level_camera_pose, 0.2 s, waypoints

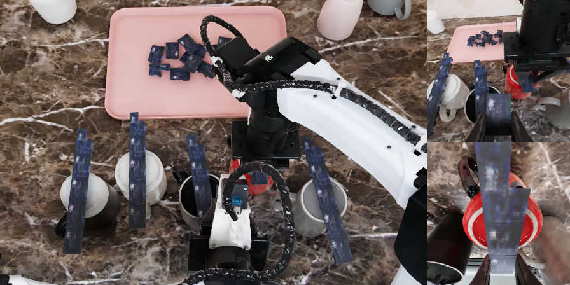R 88 679 232, 0 99 -17, 100 0 0, 27. L 28 616 148, -1 52 85, 100 5 -2, 25. Camera 787, 2 93 38, 100 -2 0
R522670308500599483600500500027 L507654287499552585600505498025

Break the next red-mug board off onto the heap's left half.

R522668307500599483600500501048 L496650302504563578600502493000
